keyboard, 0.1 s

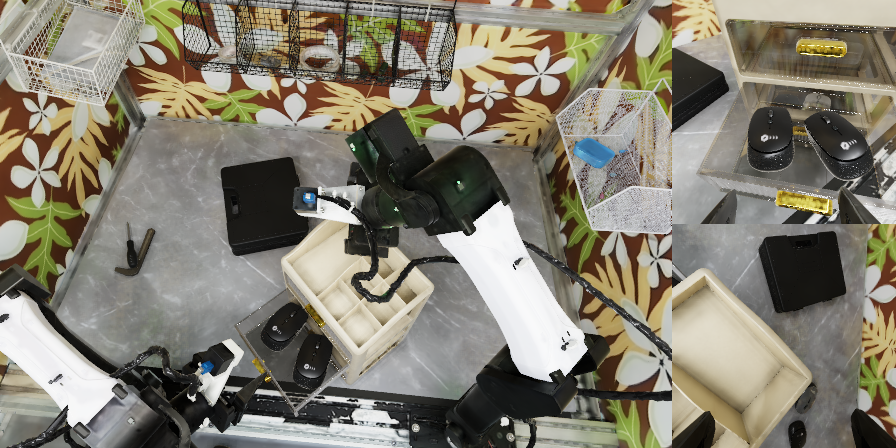R 41 537 341, -33 85 41, 6 -41 91, 83. L -129 708 155, 60 42 68, 75 0 -66, 65. Camera 887, 2 86 52, 100 -3 0

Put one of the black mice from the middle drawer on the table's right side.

L> d1 r5 w5 q1 j1
